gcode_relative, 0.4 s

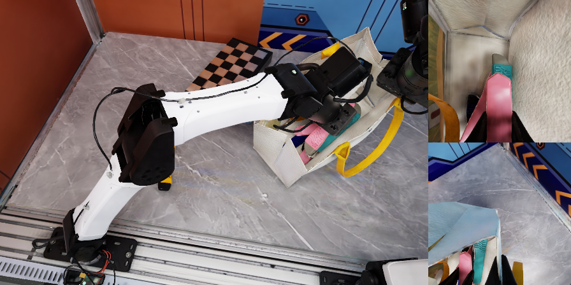R 332 -299 281, 53 -31 -79, -56 -83 -5, 4. L 336 -204 178, 47 -54 -70, -70 -71 7, 27. Camera -120 3 687, 55 9 -83, 16 -99 0

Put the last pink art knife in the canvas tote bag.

T1 G91 G1 X0.0 Y0.0 Z0.0 A0.0 B0.0 C0.0 S0.0
T2 G91 G1 X3.4 Y-4.9 Z-12.8 A0.6 B-0.4 C-0.6 S0.0
